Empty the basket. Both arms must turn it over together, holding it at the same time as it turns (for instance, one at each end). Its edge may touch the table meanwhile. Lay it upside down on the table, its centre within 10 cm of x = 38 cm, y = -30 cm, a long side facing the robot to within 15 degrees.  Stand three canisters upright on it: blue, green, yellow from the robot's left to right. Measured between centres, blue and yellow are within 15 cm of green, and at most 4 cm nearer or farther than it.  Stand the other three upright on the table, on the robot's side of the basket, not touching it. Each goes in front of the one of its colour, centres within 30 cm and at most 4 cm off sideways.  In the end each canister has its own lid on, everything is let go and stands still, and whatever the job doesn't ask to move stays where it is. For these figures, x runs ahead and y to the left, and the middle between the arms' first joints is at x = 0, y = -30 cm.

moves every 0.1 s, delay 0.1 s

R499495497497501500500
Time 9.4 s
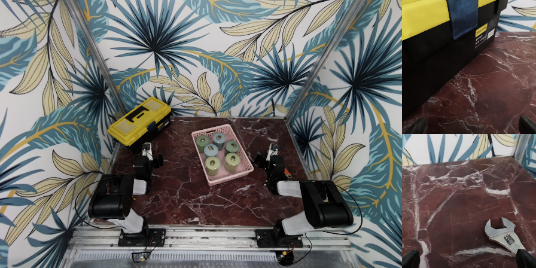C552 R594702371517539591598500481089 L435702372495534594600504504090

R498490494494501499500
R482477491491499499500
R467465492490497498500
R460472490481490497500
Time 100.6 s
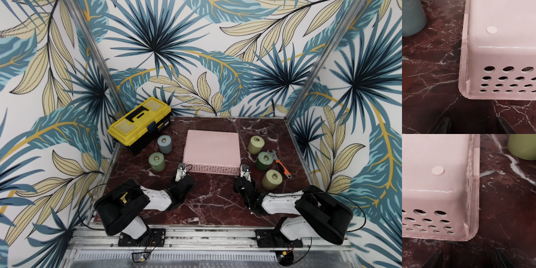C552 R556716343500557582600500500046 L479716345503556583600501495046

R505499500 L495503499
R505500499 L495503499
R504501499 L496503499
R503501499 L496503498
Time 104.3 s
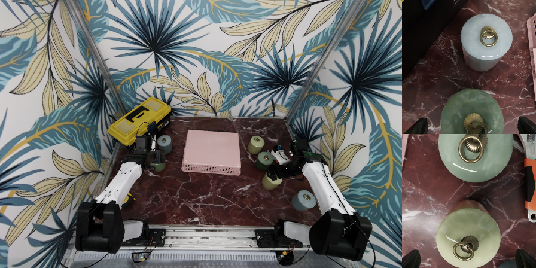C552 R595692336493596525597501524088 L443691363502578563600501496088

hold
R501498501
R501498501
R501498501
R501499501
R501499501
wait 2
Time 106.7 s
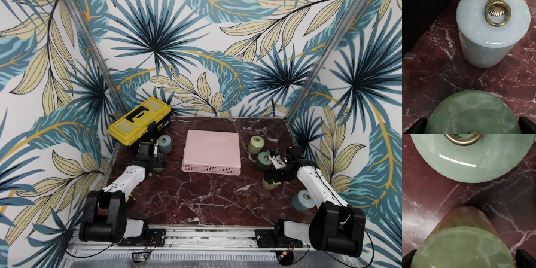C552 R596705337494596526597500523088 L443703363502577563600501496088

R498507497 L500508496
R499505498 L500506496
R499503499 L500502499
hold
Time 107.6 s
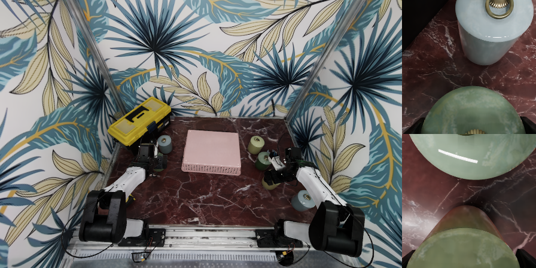C552 R596707336493596526597500524088 L443705363502577563600501496088

R499499499500500500460 L500500499499500500460
R500499499500500500460 L500500499500500500460
R501499499500501500460 L500499499500500500460
R500491496498501500460 L500493497498500500460
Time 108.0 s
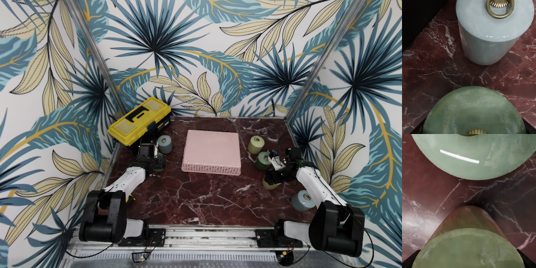C552 R596707336493596526597501524080 L443705363502577563600501496079

R499484493497500500490 L499487494496500500490
R500469494497503500490 L499472493496499500490
R501454497499505499490 L499457493496498500490
R484448503503512498490 L512433502500499500490
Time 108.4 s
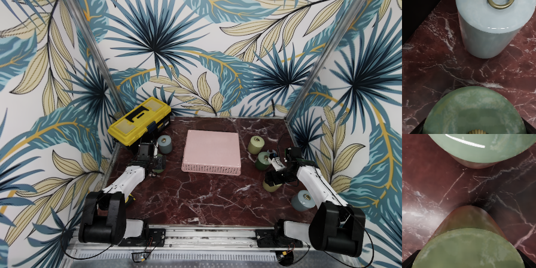C552 R595704333492598520597503523080 L443704360501582558600501496079

R465450503506519498490 L525414512505500500490
R444465497505526499490 L547416518508513499490
R439477494505534500490 L559429517507525498490
R437486495505538500490 L568452513504536498490
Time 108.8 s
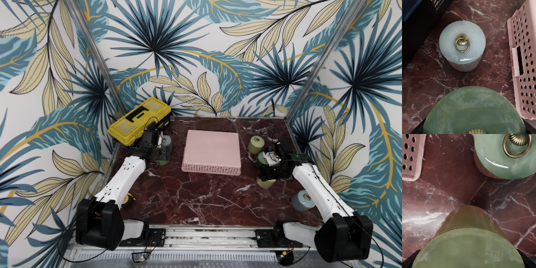C552 R581694333496597522599501515080 L453683364507580560599501487079

R436490498506541500490 L576467514502546499490
R438495502507540501490 L585476514502549499490
R440499505508539501490 L590477515504550498490
R453504507508529501490 L592476514505551496490
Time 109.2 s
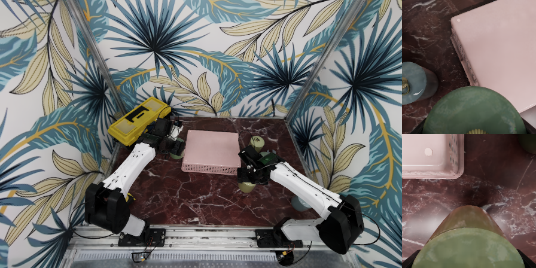C552 R557696328503598520600499491080 L476677368530582549585500447079

R462507510509519501490 L592477512505553495490
R480509512509512501490 L583480513505550494490
R490509513509508501490 L575482513505546494490
R497509513508505501490 L562489510505530494490
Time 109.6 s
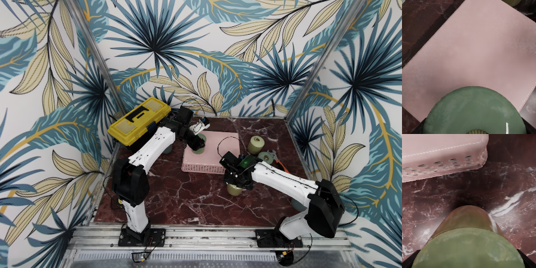C552 R545701328506598520597499475080 L504676374551581528550499413079

R500511510506504499490 L552493509505517494490
R500509509506503499490 L535499501503508495490
R500506510506502499490 L523500502503505494490
R500503509506502499490 L513499504504503494490
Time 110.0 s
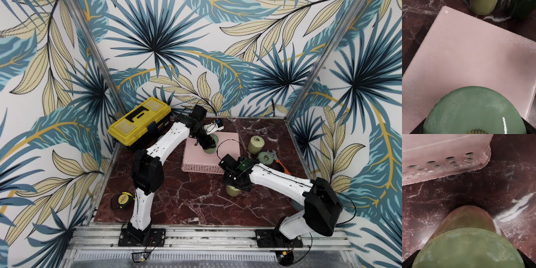C552 R545706328506598521596499473080 L518680375555581518532499405079

R501505508505502499490 L508500506504501493490
R502504506504502498490 L507500505504501494490
R503504505503502498490 L507496505504501494490
R503504504502502498490 L504500502503501496490
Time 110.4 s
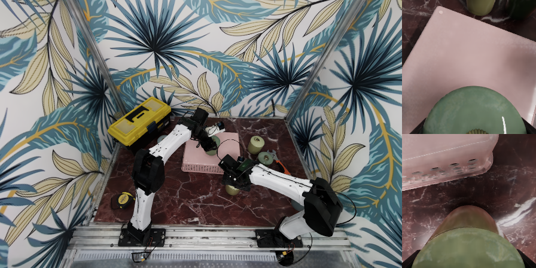C552 R545706329506597523596501473080 L520684376557580518531499405079

R503504503502502498490 L502502500501501497490
R503504503502502498490
R503504503502502498490
R503504503502502498490 L499501498
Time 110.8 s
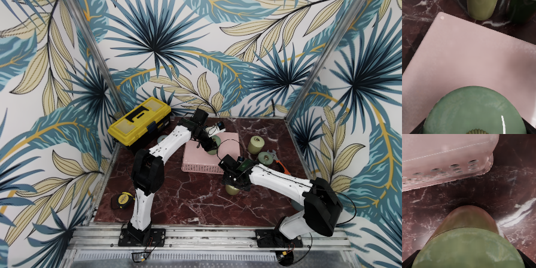C552 R545706329506597524596501473080 L521684377559578519531501405079

R503504503502502498490 L499501498
R503504503502502498490 L499501498
R503504503502502498490 L499501498
R503504502 L499501498
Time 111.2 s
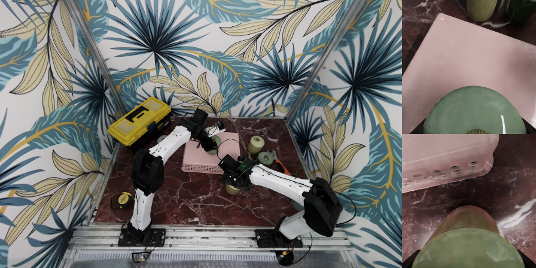C552 R545707330506597525596501473080 L521684377560578519530501405079

R503503501 L499501498
R503503500 L499501498
R503503500 L499501498
R503503500 L499501498
R503503500 L499501498
R503503499 L499501498
R503503499 L499501498
R503503500 L499501499
R503503500 L499501499
R503503499 L499501498
R503503500 L499501498
R503503500 L499501499
R503503499 L499501499
R503503500 L499501499
R503503500
R503503500500500498514 L499500499499499500514
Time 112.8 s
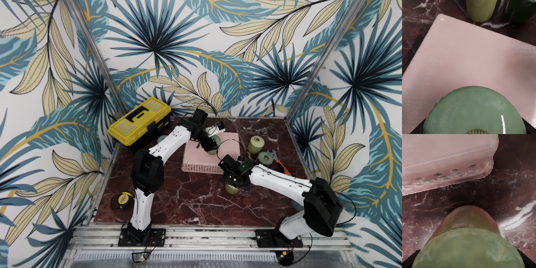C552 R545707330506596526596501472080 L521684377560577519530500405079

R503503499500500498511 L499500499500499500511
R505495497499500497510 L498493497499500501510
R506484497498500496500 L500481499500500500500
R505468498498500497500 L501464501
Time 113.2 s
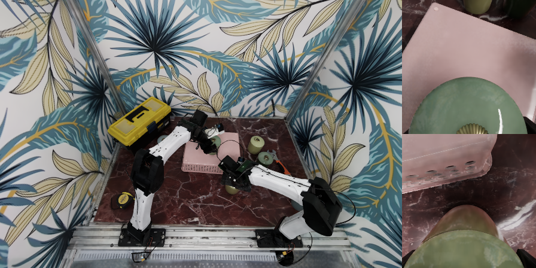C552 R545708329507597524596500472089 L519686374558580516530497405089

R504455499499499497500 L503451503
R513444509500495499500 L488447511504497498500
R525438517500492499500 L472452516503494499500
R540448529501481500500 L447478523499480503500
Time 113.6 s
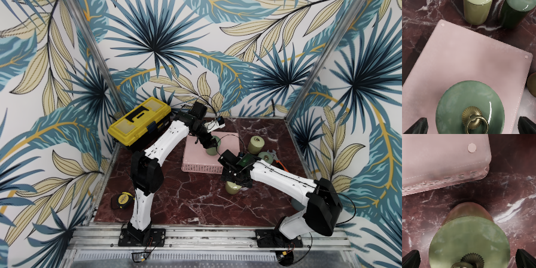C552 R545699331508597524596499473089 L519674374559579517530498405089

R547460535501469501500 L431498527496467506500
R553479537500462500500 L423514524495462508500
R553487541500458501500 L421514524497461508500
R550490545502456502500 L420511527500461508500
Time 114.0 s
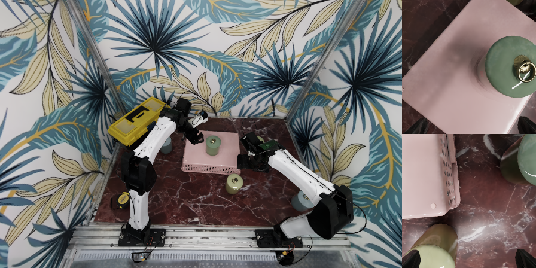C552 R565689343505597524599498489089 L496675379546586524557491419089

R547493549504454503500 L420510531502460509500
R540499548504461503500 L424511532502457510500
R536502545505469503500 L429512531501455511500
R523503535505479503500 L437513531504468509500
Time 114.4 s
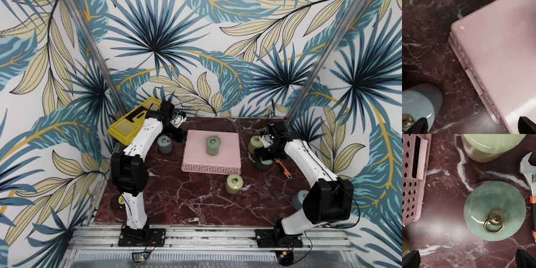C552 R585691356497598522598498519089 L470682384526592530585493449089

R514504526505487503500 L441518530506480506500
R503498516505492503500 L453524526505490504500
R497493511505494504500 L466526521504494503500
R495490508504496504500 L484516520505499503500
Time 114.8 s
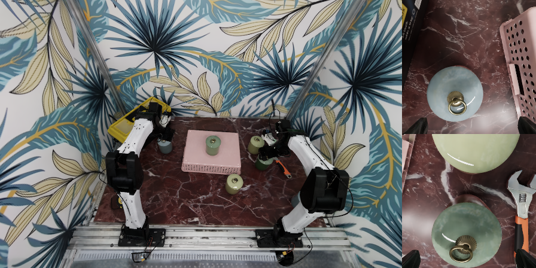C552 R592695362495598522596499529089 L452688387514594532595496470089

R496490507504497504500 L494507518506501503500
R497490506503498503500 L499501518507501503500
R497491506503498503500 L500500517507501503500
R497491506503498503500 L500500516506501503500
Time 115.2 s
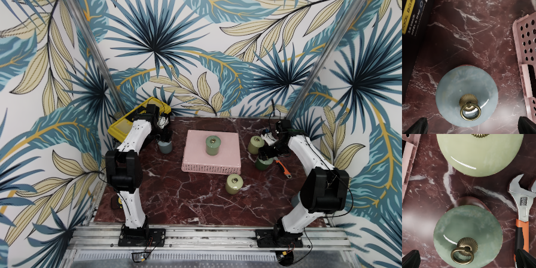C552 R591694363493597523595499531089 L450691388513594532596496471089

R498494503502499502500 L499500515506501503500
R499497501 L499500513505501502500
L499500510504500502500
L499500506
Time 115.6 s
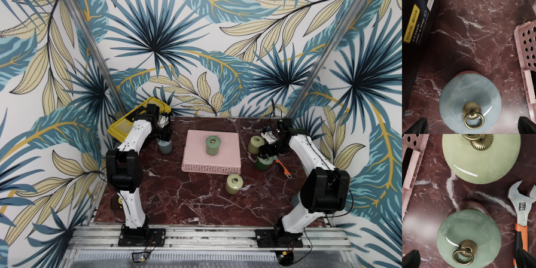C552 R591693364491597525595501532089 L450691391513593536595498470089

L500499503
hold
hold
hold
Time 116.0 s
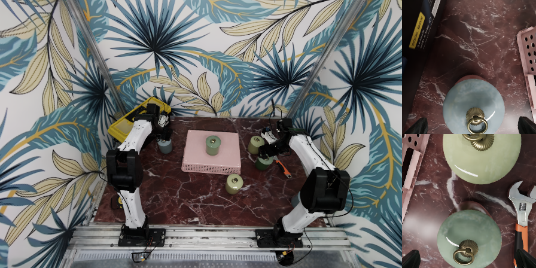C552 R590693364491596525595501532089 L450691392511592538596500471089

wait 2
R501503501501500500500 L501504502
R503507502502500500500 L502508504501500499500
R503518503 L502518505
R503529502 L502526504
R501535499 L501531502
R500536499 L501531501
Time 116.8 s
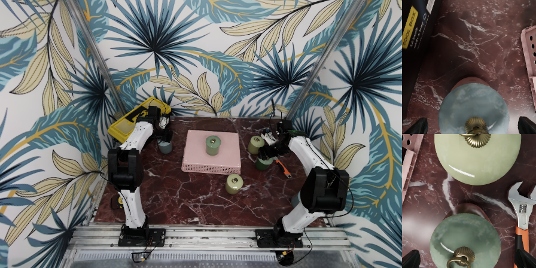C552 R591697364491596526595500532089 L450697392511592537595500470089

R500531500500500500500 L501524501
R499527499499500500500 L501517502501500500500
R500519500 L501508503
R499515499 L501503503
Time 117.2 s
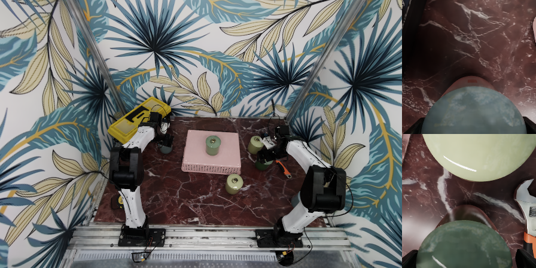C552 R592704364491596526595500532089 L450705391511593536595500470089

R499513498
R499512497
R500512497
R500513496
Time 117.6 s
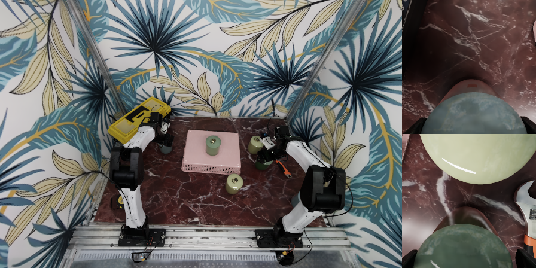C552 R592704364491596527595500532089 L450705392511592537595500470089

R500511496
R500507497
hold
hold
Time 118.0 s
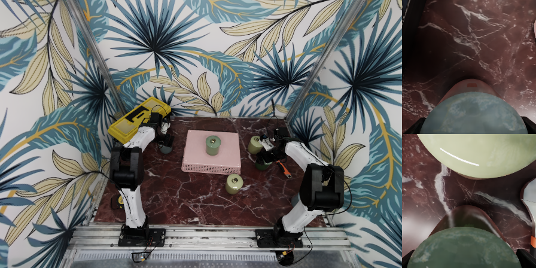C552 R591707364491596525595501532089 L450706392511592537595500470089

hold
hold
hold
R500500499500500500460 L500499500501500500460
R500499499500500500460 L500498500501500500460
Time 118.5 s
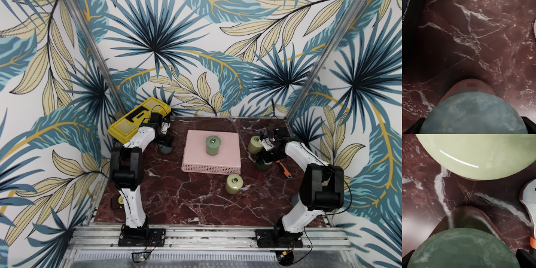C552 R591707364491596525595501532084 L450706392511592537595500470084

R500499499500500500460 L500498500500500500460
R500499499500500500460 L500498500500500500460
R500491496498500500460 L500490497499500500460
R500484494497500500490 L500482494498500500490
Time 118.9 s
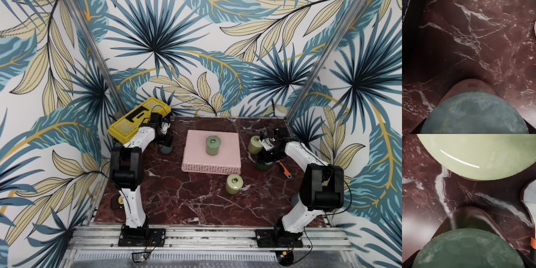C552 R591707364491596525595501532078 L450706392511592537595500470079

R500469492496500500490 L500466493497499500490
R500455494 L499450492496498500490
R491434495 L514429493500494500490
R482420493 L528415492503491500490
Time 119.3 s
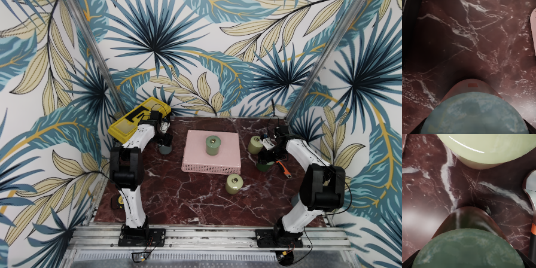C552 R591702361490598519595503532078 L450701390510594532596499471079

R465420484504491499490 L551422483504486500490
R449426476505481500490 L565429475505481499490
R438443467503467501490 L571443470505478499490
R436455464502457501490 L569452471505476499490
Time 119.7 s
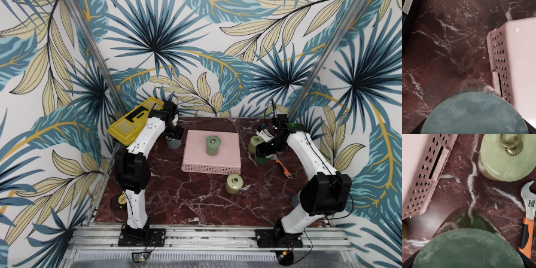C552 R580683359489597520590501543078 L469683386507594534598501478079

R432463463502453502490 L555466480506479499490
R426466462504452503490 L543482489506483499490
R421470461504451505490 L521504497503487500490
R420474460504451505490 L504516503502490501490
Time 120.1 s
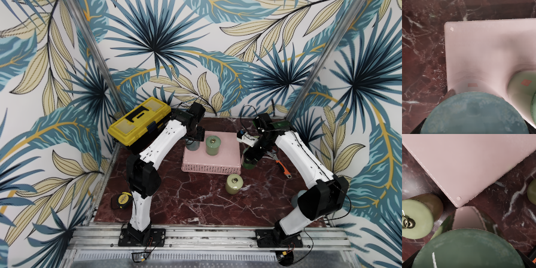C552 R558676348483598512562501579078 L493675377505593538599499488079

R423481464504450506490 L495515507503493501490
R426490469503450505490 L494511508505495501490
R429508474503460506490 L496501510507496499490
R430519476503470506490 L497495512508497498490
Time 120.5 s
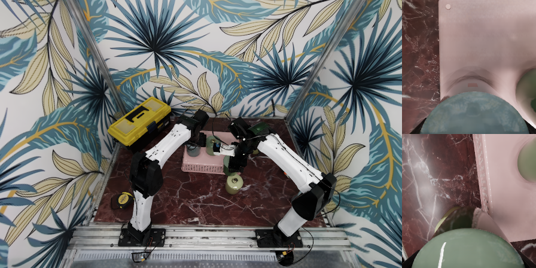C552 R534674338477597503515501599078 L493685375501594534600502492079

R446537482503482507490 L497497509506497499490
R460551489503491507490 L496500507505497500490
R478552497502497506490 L495500506503497500490
R485542504503499506490 L495499504502498501490
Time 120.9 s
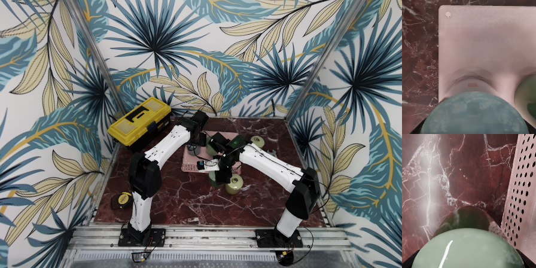C552 R521690329478597496494503600078 L494685376502593538600500493079

R484526508504500508490 L495499504
R485518508504500508490 L495499504
R487513506503500507490 L495499504
R489510505502500506490 L495499504
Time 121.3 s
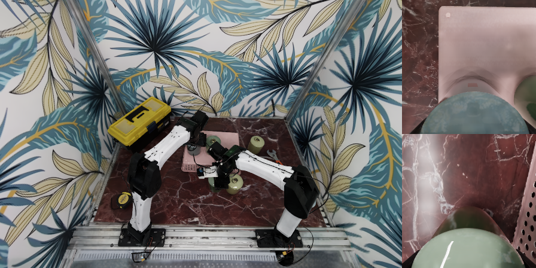C552 R521703329477597497494502600078 L494685376502593538600500493079

R490507504501500505490 L495499504
R490505503501500505490 L495499504
R491504502501500504490 L495499503
R492504501500500504490 L496499503
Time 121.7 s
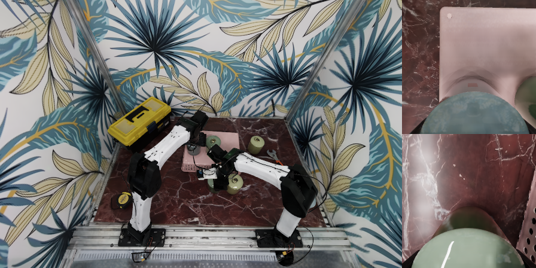C552 R520707330477597498494501600078 L493685376502592538600501494079

R494503500500500503490 L498499502
R495502499
R496502498
R496502498
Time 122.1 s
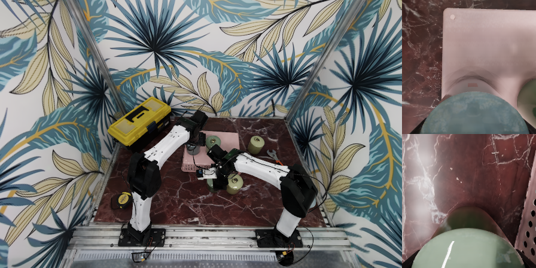C552 R520707331475597499494500600078 L493685377501592539600501495079

R496502498
R496502498
R497502498
R497502498
R498502498
R498502498
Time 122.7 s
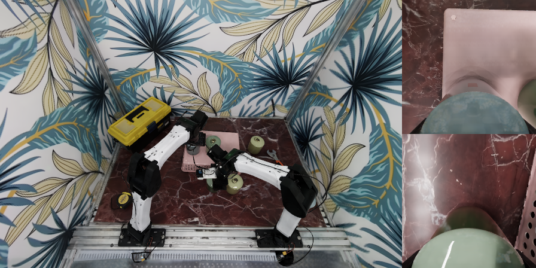C552 R519707331474597499494500600078 L492685377501592539600501495079

R499502498
R499502498
R499502498
R500502498
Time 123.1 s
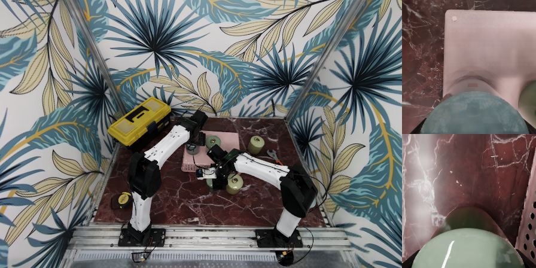C552 R519707331473596499494500600078 L492685377500592539600502495079

R500502498
R500502498499500500514 L501499499500500499514
R500501498499500500512 L501499499500500499511
R502493496498500499511 L499491496499500500510
R504482495497499498500 L499483492497500501500
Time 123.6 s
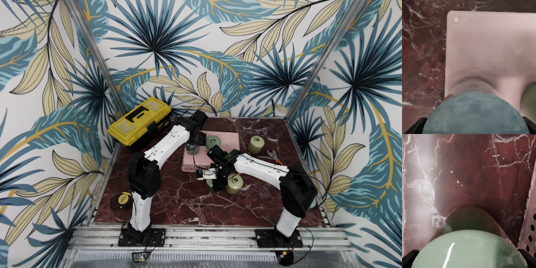C552 R519708330473596498494500600089 L492684377500592540600502496088

R504465495498499498500 L500469492496501500500
R504451496498498499500 L500462491495501501500
R517442512499500500500 L484463480496501501500
R532437526500502500500 L466466469495501501500
